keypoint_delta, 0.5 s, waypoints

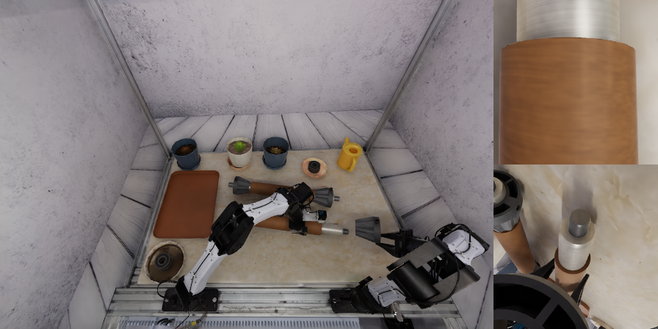R 439 780 289, -57 64 51, -6 58 -81, 25. L 202 888 393, 44 89 -11, -16 -4 -99, 60. Camera 924, -4 76 65, 100 5 0

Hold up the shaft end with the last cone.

R500499501499515479502486520 L480464505532488542518483461
